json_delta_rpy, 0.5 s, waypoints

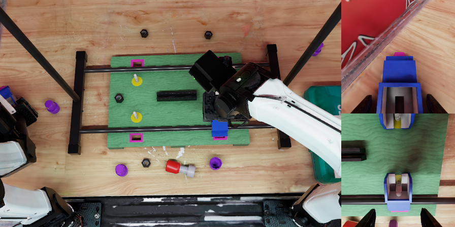R 246 -104 103, 16 1 -99, -1 -100 -1, 57. L 299 482 19, 69 47 -56, 56 -83 -1, 64. Camera -7 3 846, 32 3 -95, -1 -100 -3

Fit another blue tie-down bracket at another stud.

{"right": {"position": {"x": -0.1, "y": -0.2, "z": 0.1}, "rotation": {"roll": -0.2, "pitch": 0.4, "yaw": 0.2}, "grip": 0.62}, "left": {"position": {"x": 10.9, "y": 7.1, "z": 7.3}, "rotation": {"roll": 0.8, "pitch": -2.0, "yaw": -0.4}, "grip": 0.32}}
